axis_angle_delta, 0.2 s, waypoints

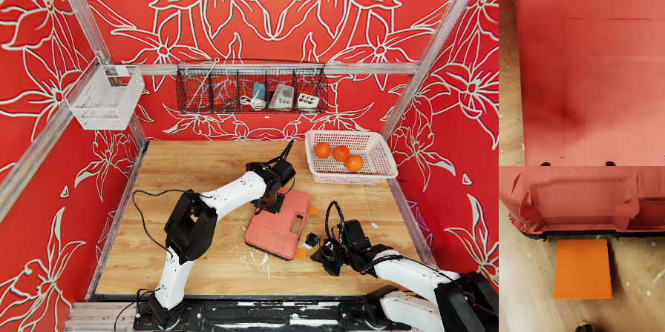R 174 -157 19, 23 58 -79, 92 -39 -2, 0. L 330 -2 97, 24 -8 -97, -37 -93 -2, 29. Camera -131 63 876, 64 0 -77, 0 -100 0

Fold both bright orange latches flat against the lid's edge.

right position: 0.1 0.2 0.2; rotation: 0.63 -0.67 0.38 1.3
left position: 0.3 0.5 -1.3; rotation: -0.23 0.52 -0.82 1.8; gripper: 2.8
